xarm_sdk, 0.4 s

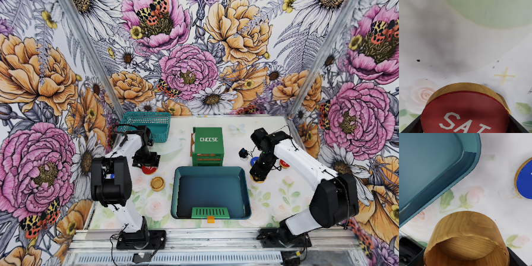R 240 -222 139, -2 0 -100, 77 -64 -1, 72. L 315 313 84, -1 0 -100, -4 -100 0, 79. Camera -133 47 886, 64 1 -77, -1 -100 -2
right.set_servo_cartesian([240.4, -221.8, 139.1, -179.3, 0.9, 50.6])
right.set_gripper_position(655)
left.set_servo_cartesian([315.5, 313.0, 84.1, -179.7, 0.7, -2.1])
left.set_gripper_position(719)

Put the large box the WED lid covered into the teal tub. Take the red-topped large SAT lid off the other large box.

right.set_servo_cartesian([227.1, -163.3, 153.0, -180.0, 0.7, 49.7])
right.set_gripper_position(558)
left.set_servo_cartesian([352.5, 338.3, 61.3, -179.7, 0.3, -3.6])
left.set_gripper_position(623)
